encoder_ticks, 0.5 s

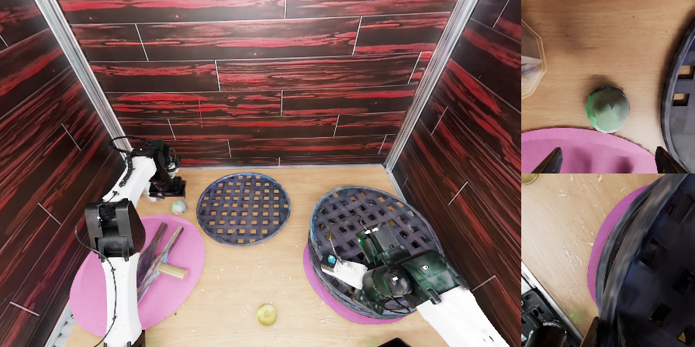R joints 20 52 56 -78 -3 -42, 150 -237 168, 24 14 -96, 87 -48 15, 16. L joints 3 136 129 -70 1 2, 507 329 90, 21 0 -98, 1 -100 0, 76. Camera -75 -27 796, 70 3 -71, 2 -100 -3
2274,2637,2682,1165,2019,1576,16,2081,3597,3511,1246,2063,2073,76

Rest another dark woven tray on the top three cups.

2268,2626,2606,1216,2038,1572,0,2081,3597,3511,1246,2063,2073,76
